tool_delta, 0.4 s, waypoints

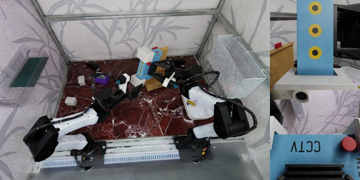R 87 517 482, -97 -21 10, 23 -95 22, 64. L 0 574 447, 75 -12 65, 66 -3 -75, 66. Camera 872, -1 82 57, 100 2 0

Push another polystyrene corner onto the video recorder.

R504483502506505505458 L534501501501511502459
